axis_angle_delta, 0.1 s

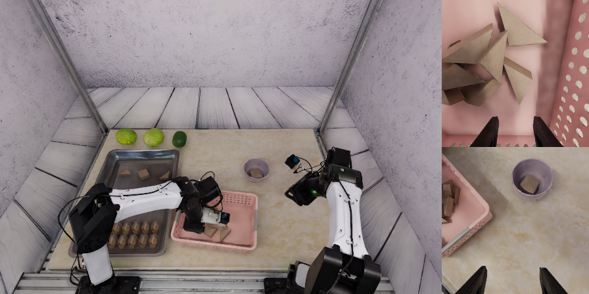R 266 -312 190, 43 37 -82, 64 -77 -1, 54. L 194 15 56, 0 -10 -99, -100 10 -1, 35. Camera -166 -79 887, 67 2 -74, 1 -100 -2

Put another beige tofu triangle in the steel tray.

right position: 0.0 0.0 0.0; rotation: 0.02 0.00 -1.00 0.1; gripper: 5.5
left position: -0.2 -1.2 -0.8; rotation: -0.80 0.10 -0.59 4.2; gripper: 3.4
